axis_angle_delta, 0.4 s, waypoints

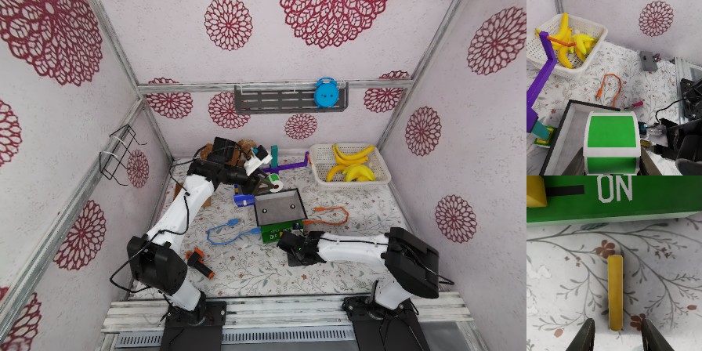R 176 -61 26, 27 3 -96, 8 -100 -1, 38. L 327 49 313, 14 -86 -50, -95 -25 16, 40. Camera -121 67 881, 64 -1 -77, -3 -100 -2

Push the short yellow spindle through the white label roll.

right position: -0.1 0.0 -1.0; rotation: -0.70 0.58 0.42 1.0; gripper: 3.8
left gripper: 0.0
